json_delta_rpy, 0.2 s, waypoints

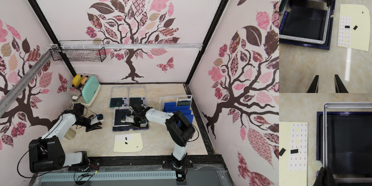R 247 12 67, -1 57 -82, 100 4 2, 5. L 221 223 112, 10 -59 -80, -98 -18 1, 26. Camera -127 -62 892, 64 0 -77, -2 -100 -1

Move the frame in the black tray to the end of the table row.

{"right": {"position": {"x": 6.3, "y": -2.9, "z": 0.1}, "rotation": {"roll": 0.0, "pitch": 0.3, "yaw": -1.4}, "grip": 0.00}, "left": {"rotation": {"roll": 0.0, "pitch": 0.1, "yaw": 0.0}, "grip": 0.29}}
